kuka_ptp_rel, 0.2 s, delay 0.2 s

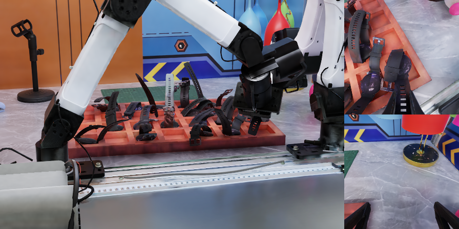R joints 4 89 19 46 11 3, 374 -317 82, 91 -15 -40, -14 -99 4, 96. L joints -92 120 86 -33 -37 -53, 92 -164 74, 61 -31 -73, -50 -87 -4, 20. Camera -1071 299 471, 93 -21 -30, -22 -98 0

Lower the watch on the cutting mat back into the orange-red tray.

L: PTP_REL {A1 -0.02, A2 1.20, A3 -0.53, A4 0.69, A5 -0.09, A6 0.03}
L: GRIP(14.1)
